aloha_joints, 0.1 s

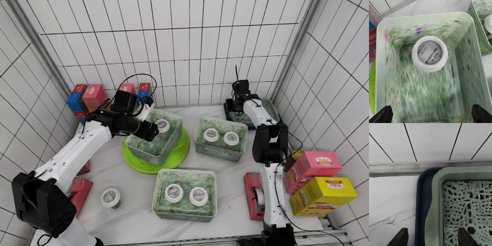R joints 0 145 132 -35 1 2, 645 -306 83, 65 -2 -76, -4 -100 -1, 55. L joints -22 97 92 -48 6 9, 408 119 222, 50 -33 -80, -55 -84 1, 86. Camera -94 -15 818, 66 -2 -75, -6 -100 -2
[-0.389, 1.697, 1.601, -0.834, 0.108, 0.148, 0.93, -0.006, 2.538, 2.299, -0.616, 0.022, 0.035, 0.59]

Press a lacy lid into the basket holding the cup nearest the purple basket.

[-0.368, 1.600, 1.516, -0.878, 0.097, 0.141, 0.94, -0.011, 2.562, 2.285, -0.589, 0.017, 0.029, 0.58]
